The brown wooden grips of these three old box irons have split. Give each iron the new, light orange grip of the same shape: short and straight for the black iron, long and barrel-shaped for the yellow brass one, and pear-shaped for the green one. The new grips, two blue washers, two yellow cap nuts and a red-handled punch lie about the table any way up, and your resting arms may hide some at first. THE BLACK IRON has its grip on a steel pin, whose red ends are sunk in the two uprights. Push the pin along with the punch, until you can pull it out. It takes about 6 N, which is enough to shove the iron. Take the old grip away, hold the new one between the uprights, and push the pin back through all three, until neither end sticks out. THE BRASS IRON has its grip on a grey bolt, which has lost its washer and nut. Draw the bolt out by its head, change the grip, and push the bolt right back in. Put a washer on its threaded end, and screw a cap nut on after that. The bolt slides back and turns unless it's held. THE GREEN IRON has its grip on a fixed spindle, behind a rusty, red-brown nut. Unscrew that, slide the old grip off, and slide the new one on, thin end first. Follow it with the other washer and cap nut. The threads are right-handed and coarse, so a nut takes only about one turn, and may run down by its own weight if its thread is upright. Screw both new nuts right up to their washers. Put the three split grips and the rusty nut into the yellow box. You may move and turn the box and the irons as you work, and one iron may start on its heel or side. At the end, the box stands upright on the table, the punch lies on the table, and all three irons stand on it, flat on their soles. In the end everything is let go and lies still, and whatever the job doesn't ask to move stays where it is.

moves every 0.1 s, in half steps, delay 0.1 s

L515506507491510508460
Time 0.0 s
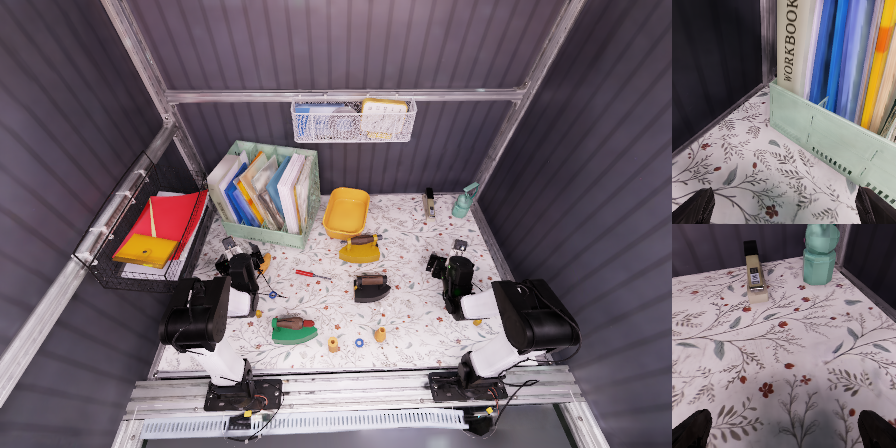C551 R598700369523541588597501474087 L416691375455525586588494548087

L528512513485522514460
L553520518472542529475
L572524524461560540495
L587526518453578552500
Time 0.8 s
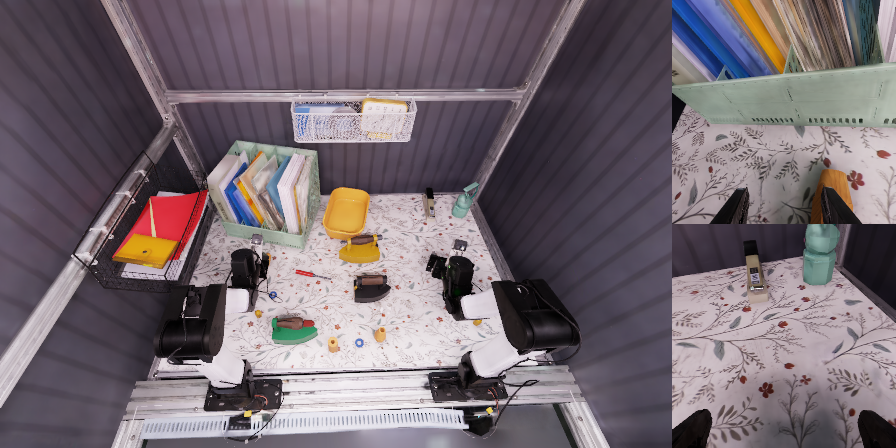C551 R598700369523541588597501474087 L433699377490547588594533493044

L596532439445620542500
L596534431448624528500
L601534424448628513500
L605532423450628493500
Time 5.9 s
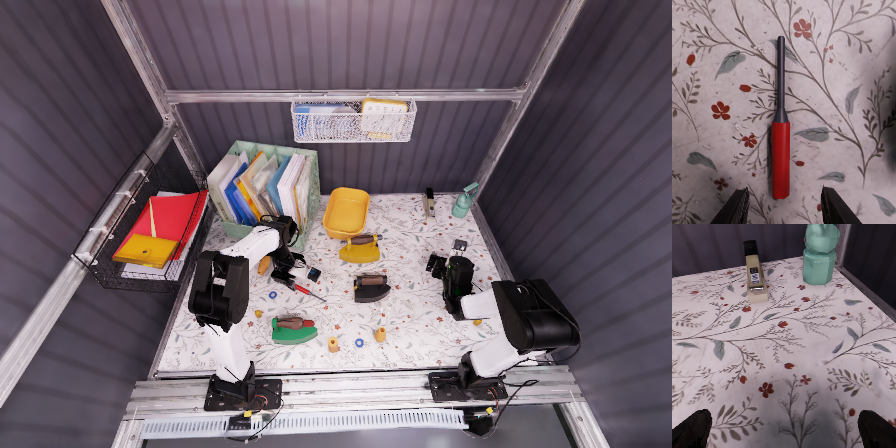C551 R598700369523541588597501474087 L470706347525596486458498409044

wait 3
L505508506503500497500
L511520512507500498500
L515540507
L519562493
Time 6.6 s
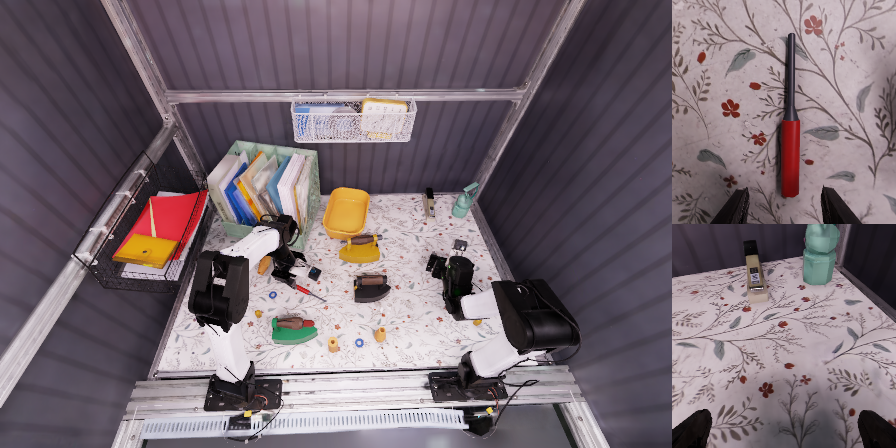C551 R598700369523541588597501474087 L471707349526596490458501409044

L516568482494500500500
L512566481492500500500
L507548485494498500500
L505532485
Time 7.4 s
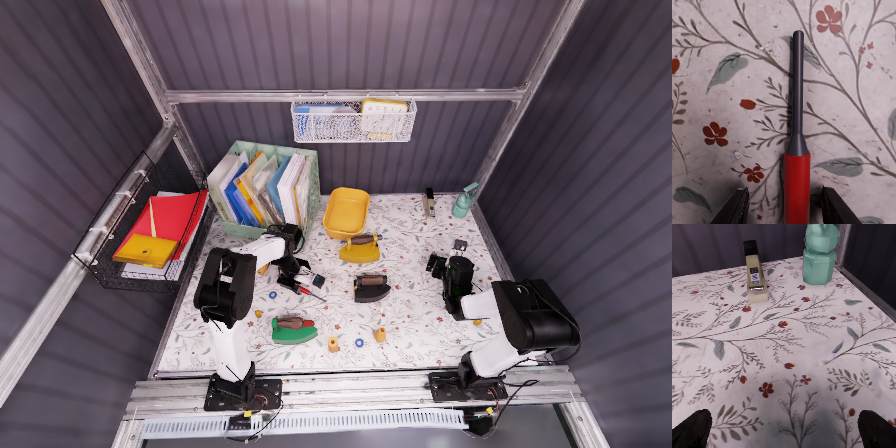C551 R598700369523541588597501474087 L474716348526596490458502409044

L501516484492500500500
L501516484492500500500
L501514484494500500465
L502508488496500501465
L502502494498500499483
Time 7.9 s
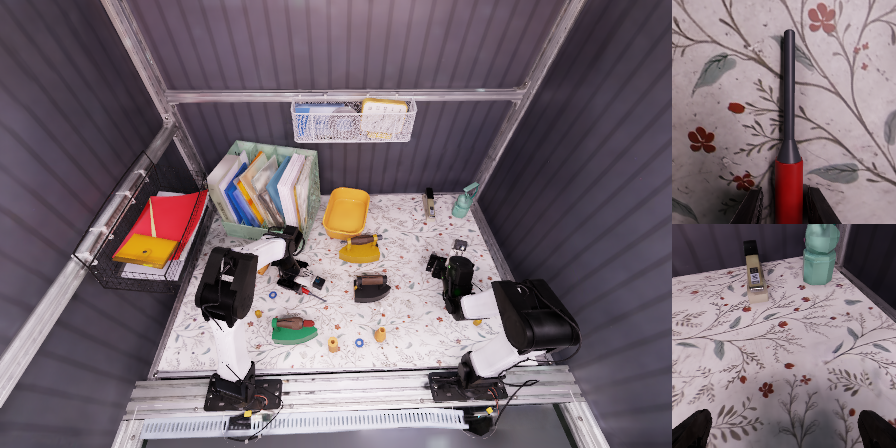C551 R598700369523541588597501474087 L473717347525596488458500409021

L501500496498500499495
L501500498498500499495
L501500498498500499495
L499486489496500501504
L495472482491498501500
L494450500495480503500
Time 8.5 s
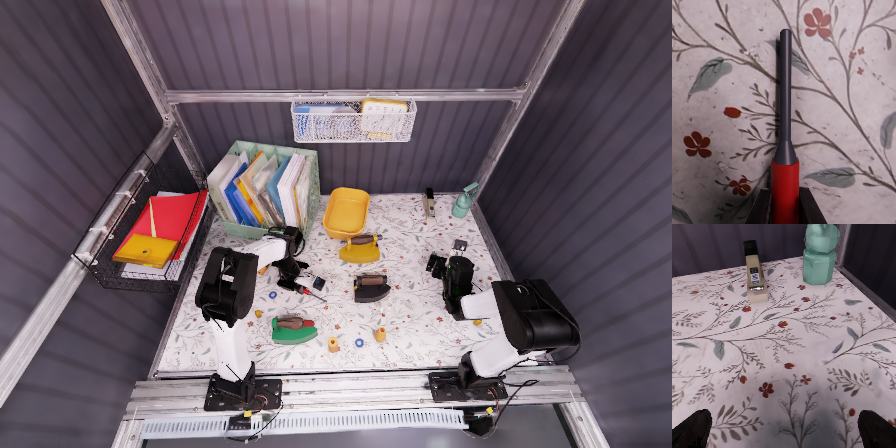C551 R598700369523541588597501474087 L474717346525596486458498409015

L494428525501464502500
L496428561509430505500
L493436579513402506500
L486454586511382503500
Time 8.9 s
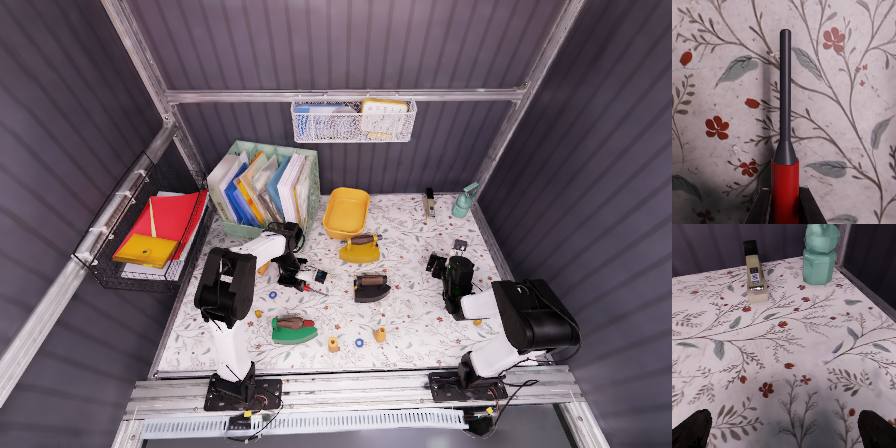C551 R598700369523541588597501474087 L474713348526596488476494403015

L480466594512372502500
L478470600515376498500
L479472602518384495500
L483490583520416496500
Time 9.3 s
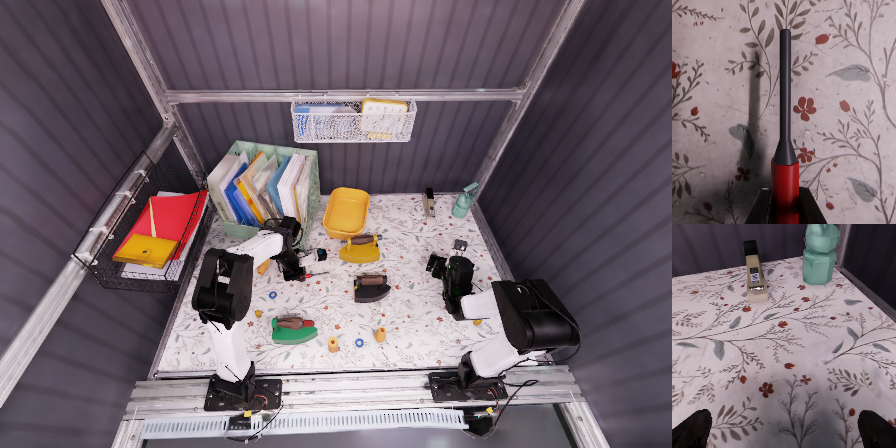C551 R598700369523541588597501474087 L474712359526596502532493405015

L485512564520446498500
L483526541515470500500
L484532533511482503500
L482524530509488505500
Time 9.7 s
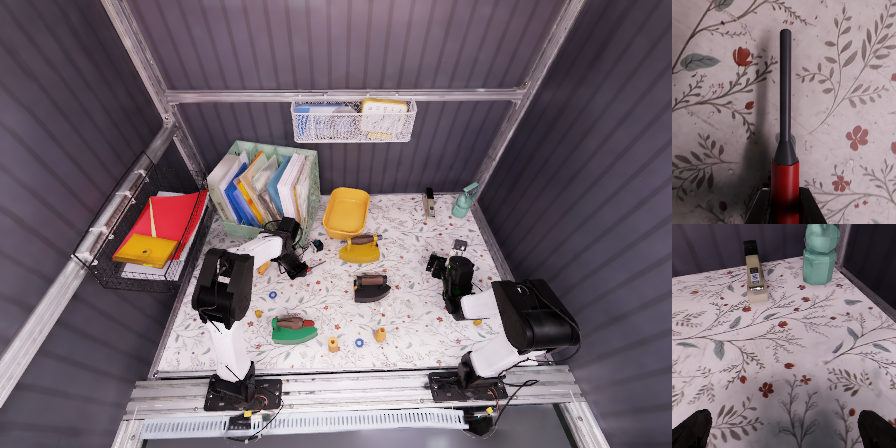C551 R598700369523541588597501474087 L474715364526596511555494417015

L484516526509492505500
L484502526511494505500
L484502524511494505500
L484502526511496505500
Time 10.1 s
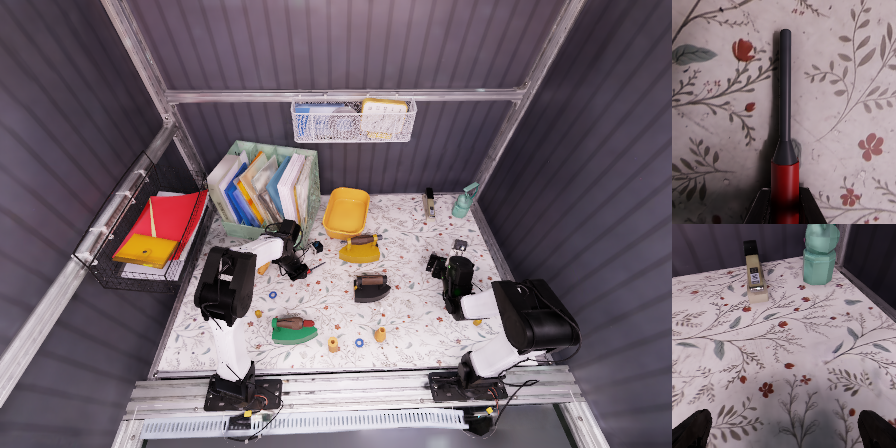C551 R598700369523541588597501474087 L474717365526596511557494418015

L484502526511496505500
L484502526511496505500
L484502526511496505500
L484502524511496505500
L484502524511496505500
L484502524511496505500
L486500519507496504500
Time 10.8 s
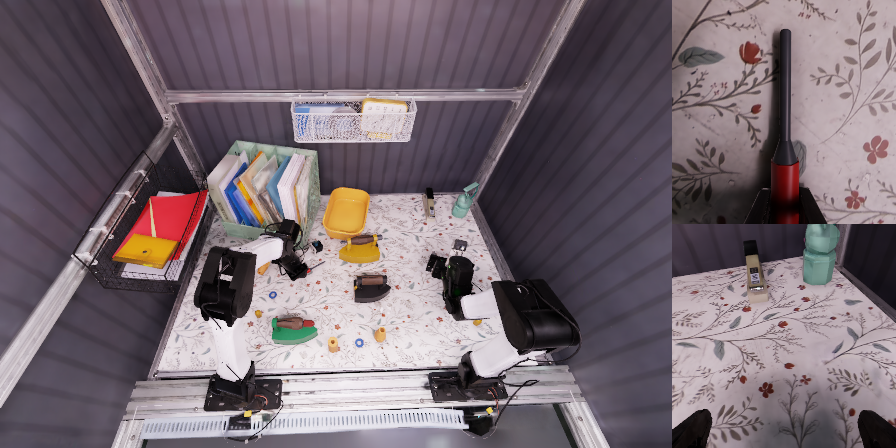C551 R598700369523541588597501474087 L473717366526596513558495418015

L491500510
L496500501
hold
hold
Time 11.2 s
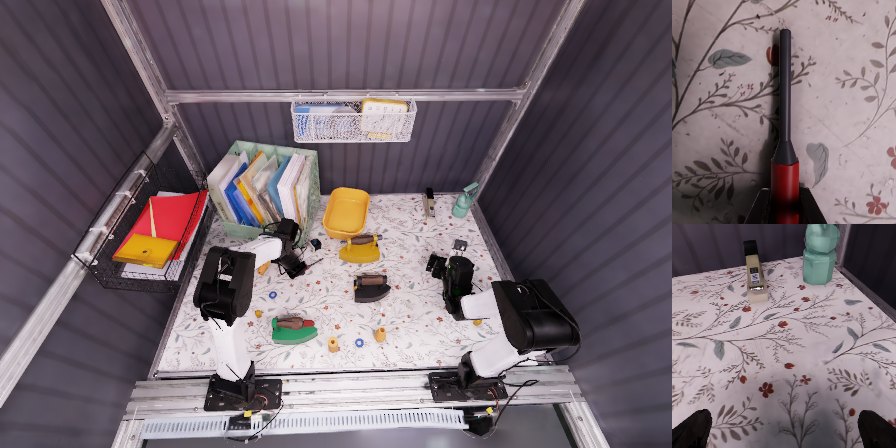C551 R598700369523541588597501474087 L472718368524596516559499419015

hold
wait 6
L501500496500500500516
L501500496500500500516
L499500498500500500511
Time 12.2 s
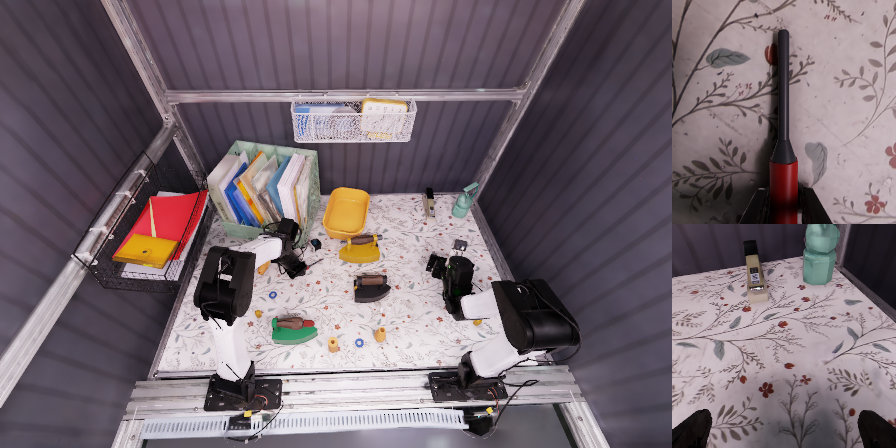C551 R598700369523541588597501474087 L472718368524596515559498419024

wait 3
L496490493498502501500
L493478483495502503500
L499434489502502488514
L509390499512504474514
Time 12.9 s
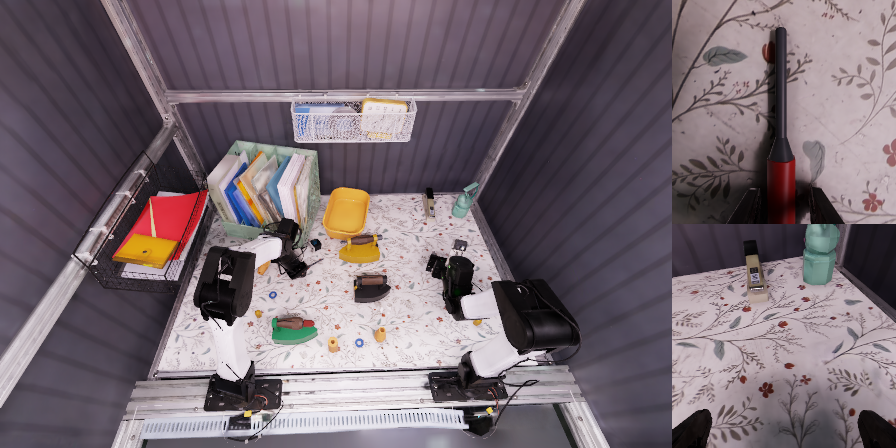C551 R598700369523541588597501474087 L471718367524596514559497419033

L505356516542504444507
L507338533571508417500
L494400513576510415500
L489458501574514422500
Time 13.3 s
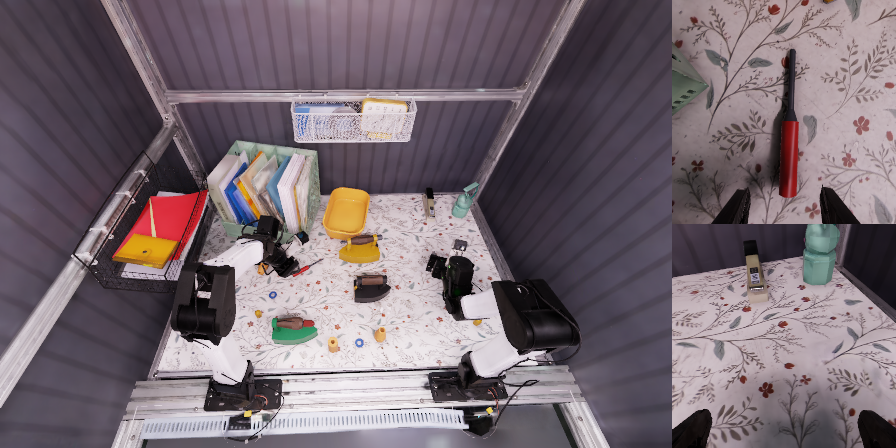C551 R598700369523541588597501474087 L466703366542586530563496422043

L504506495560518441500
L512514502551518455500
L519494518545518468500
L518488518536514478500
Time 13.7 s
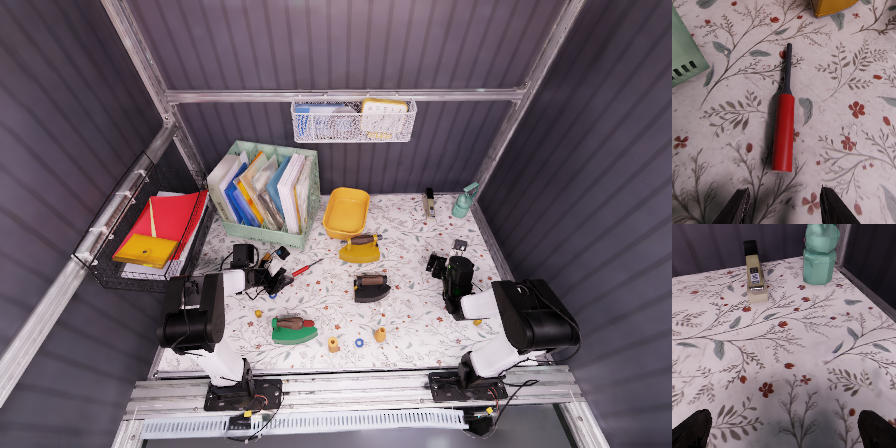C551 R598700369523541588597501474087 L461711360561567543563492423043

L518472518530514484500
L516466515524512489500
L515466513519512491500
L514470508515510492500
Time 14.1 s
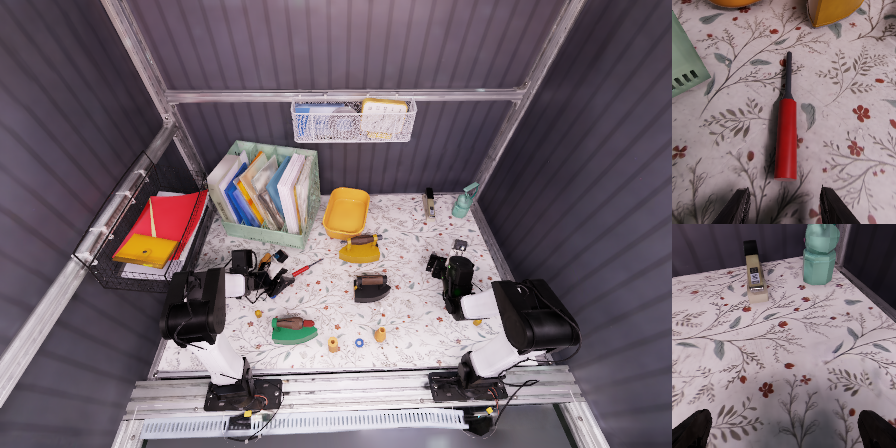C551 R598700369523541588597501474087 L461712361565560547562495421043

L513472506515510492500
L513472506513510491500
L511476505512508493500
L509482505507506496500
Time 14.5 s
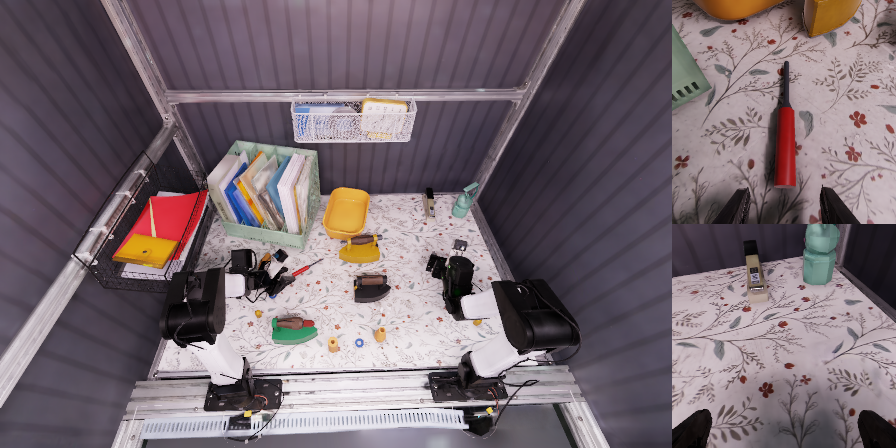C551 R598700369523541588597501474087 L462710361567558547560496420043

L505486504507502498500
L503490503
L501492502
L500496500
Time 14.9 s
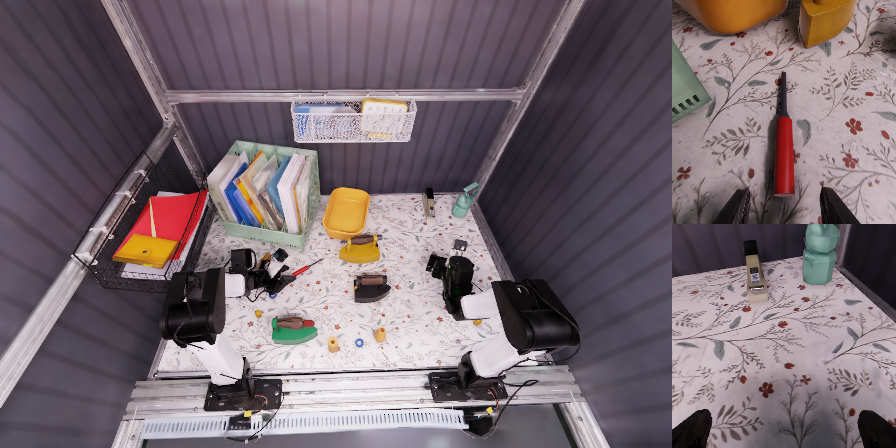C551 R598700369523541588597501474087 L463709362569555548558498419043

hold
hold
L501502496
hold
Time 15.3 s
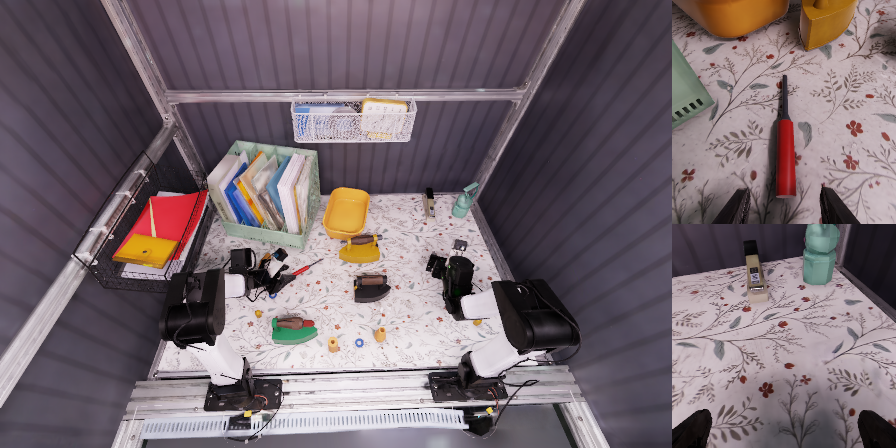C551 R598700369523541588597501474087 L463708362569555548558499419043

hold
hold
hold
R495512490492500512469 L507504512
R489524482484498524469 L514506523502496501500
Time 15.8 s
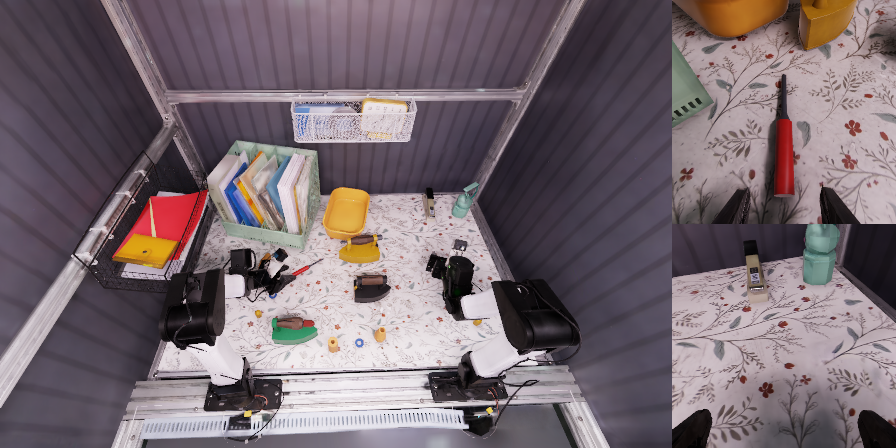C551 R598701369523541588597501474080 L463708362569554548558498419043

R478524464476500551483 L529518534
R467520450470500572500 L544534541
R459498442463508595500 L541544538498496501500
R446484438457510612500 L535540538
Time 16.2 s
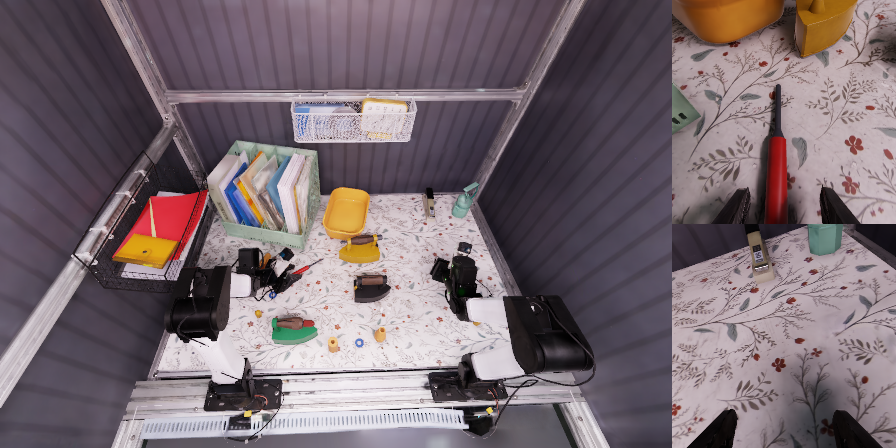C551 R596702364512553584594521473056 L469711364570554547557498418043

R432470435449514620500 L516524536501494502500
R422472428441516624500 L509514532
R409478422431516623500 L501508525
R402478418425518622500 L499510518
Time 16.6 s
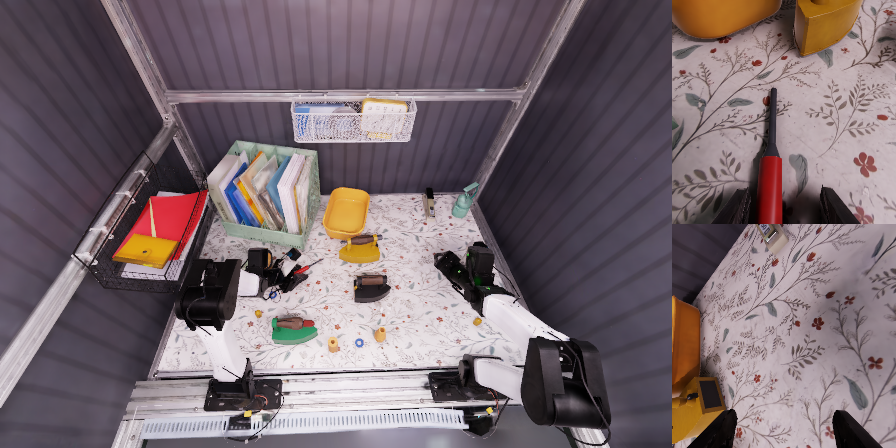C551 R588693359485565575568562461056 L473714366570554547558497418043

R392474421418516617500 L498512514
R387466426416516612500 L498514514
R378466434409512606500 L498514512
R372474440404508602500 L498514512
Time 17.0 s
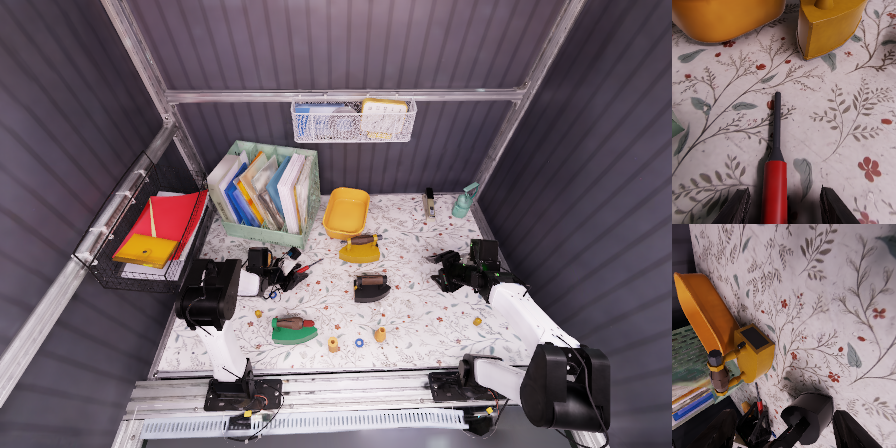C551 R575688351452570554526570433056 L473714367569554548558497419043

R361484447397500592500 L499510510499500504465
R358488457395496583500 L500504506499500502465
R369494471404492567500 L499502502499500502483
R382498481415490553500 L501504496498502501494
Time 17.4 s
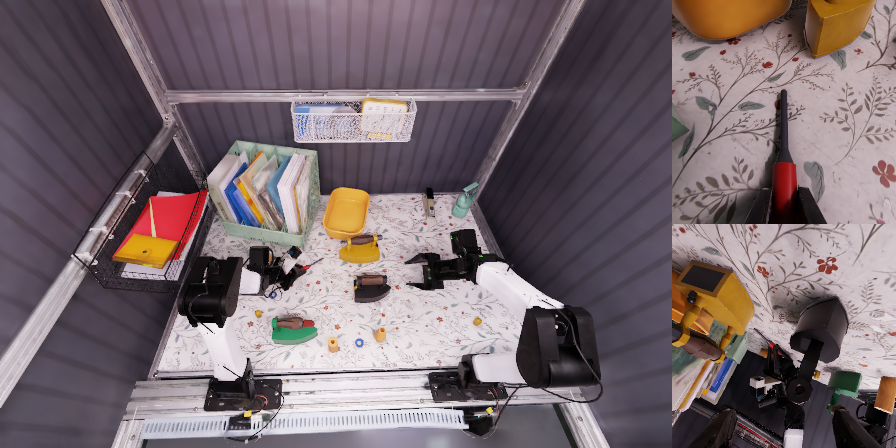C551 R555688346424562521503536407056 L472715369568555549559498419014

R416496489437492535500 L499504496498502499494
R442494493455494524500 L499504496498502499494
R469486493473496515500 L501496490494502500490
R483486493482498511500 L501488482489502501490
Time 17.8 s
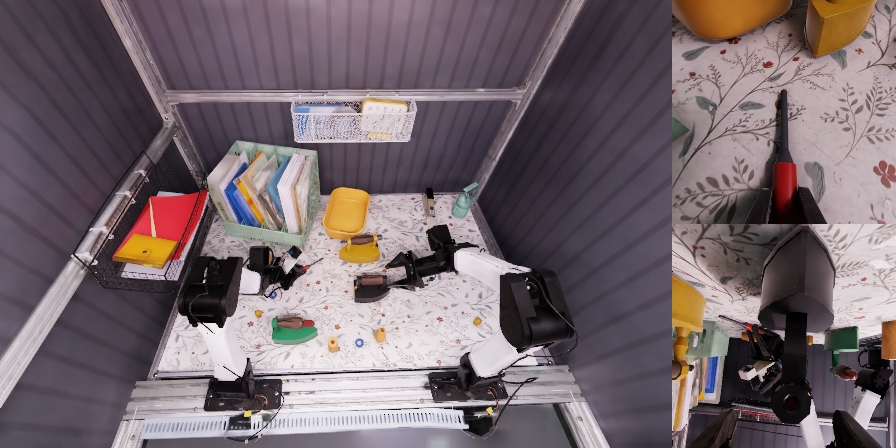C551 R543690345415552501504508400056 L472715369568555549559498419014

R490486491487498509500 L514462462489514501490
R492490491489498507500 L524434441489528501490
R492490491490498505500 L558410413497554497490
R492492491490498505500 L585394392505578491490
